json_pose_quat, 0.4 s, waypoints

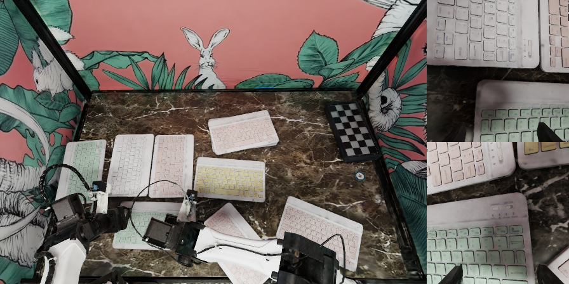R 193 142 49, 43 18 -88, -14 -95 -26, 66. L 226 342 54, 51 -20 -84, 2 -97 25, 66. Camera 38 31 865, 48 2 -88, 0 -100 -2
{"right": {"position": [0.193, 0.142, 0.049], "rotation": [0.115, -0.966, 0.097, -0.212], "gripper": 0.066}, "left": {"position": [0.226, 0.342, 0.054], "rotation": [0.116, 0.958, 0.044, 0.259], "gripper": 0.066}}

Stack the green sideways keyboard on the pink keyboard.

{"right": {"position": [0.205, 0.135, 0.042], "rotation": [0.092, -0.959, 0.105, -0.245]}, "left": {"position": [0.209, 0.343, 0.046], "rotation": [0.118, 0.964, 0.053, 0.234]}}
